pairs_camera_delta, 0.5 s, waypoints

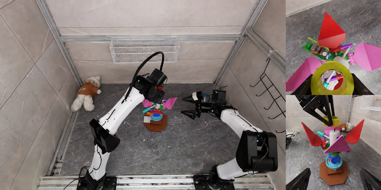R 232 60 809, -96 -7 28, 24 -75 61, 86. L 63 12 791, 21 18 96, 93 28 -25, 61. Camera 897, 0 -64 -77

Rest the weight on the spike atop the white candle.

R: position x=+0 y=+0 z=+0 rotation rx=-0.1 ry=+0.0 rz=+0.0 grip=-1 | L: position x=+17 y=-8 z=+1 rotation rx=+3.2 ry=+0.3 rz=-1.3 grip=-15
